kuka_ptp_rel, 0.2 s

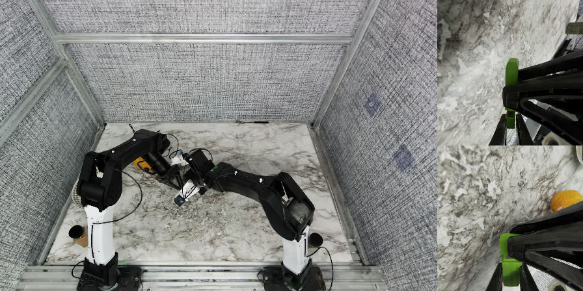R joints 47 108 75 -19 -6 -97, 326 58 104, 36 49 -80, 45 66 61, 17. L joints -16 123 95 -79 44 21, 300 92 106, -41 -60 -69, -35 -60 72, 8. Camera -138 -56 893, 64 0 -77, 0 -100 0

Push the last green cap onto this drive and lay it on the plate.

R: PTP_REL {A1 -1.01, A2 0.26, A3 0.19, A4 0.23, A5 0.29, A6 -0.57}
R: GRIP(0.0)
L: PTP_REL {A1 -0.13, A2 0.45, A3 0.59, A4 -1.37, A5 -0.36, A6 0.13}
L: GRIP(0.0)
